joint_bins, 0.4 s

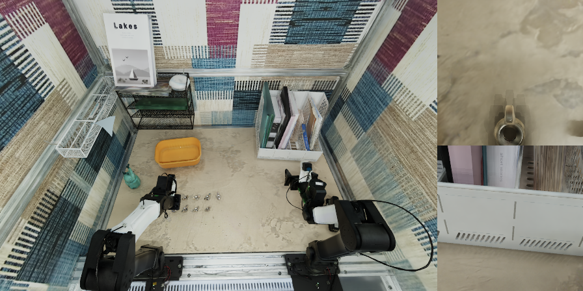R joints -2 86 13 60 -1 -3, 368 -316 98, 97 -2 -26, -1 -100 4, 89. L joints -8 71 30 -23 -1 -2, 261 271 28, 41 -4 -91, -9 -100 0, 29. Camera -104 64 904, 62 -1 -79, -2 -100 0

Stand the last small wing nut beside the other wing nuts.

128 128 128 128 128 128 255 120 102 176 54 131 137 86
